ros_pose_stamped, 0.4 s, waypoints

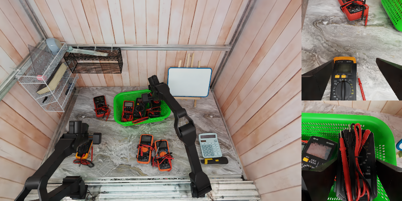R 534 -97 117, 48 9 -87, 19 -98 0, 60. L 280 306 85, 58 2 -81, -4 -100 -5, 86. Camera -116 -59 907, 63 -1 -78, -1 -100 0
right_pose: {position: {x: 0.5343, y: -0.0967, z: 0.1166}, orientation: {x: -0.964, y: -0.091, z: -0.249, w: 0.023}}
right_gripper: {position: 0.0603}
left_pose: {position: {x: 0.2804, y: 0.3055, z: 0.0846}, orientation: {x: -0.952, y: 0.025, z: -0.306, w: 0.020}}
left_gripper: {position: 0.0856}

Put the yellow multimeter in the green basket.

right_pose: {position: {x: 0.5345, y: -0.0970, z: 0.1165}, orientation: {x: -0.964, y: -0.091, z: -0.249, w: 0.023}}
right_gripper: {position: 0.0200}
left_pose: {position: {x: 0.2564, y: 0.3424, z: 0.0688}, orientation: {x: -0.952, y: 0.025, z: -0.305, w: 0.020}}
left_gripper: {position: 0.0860}
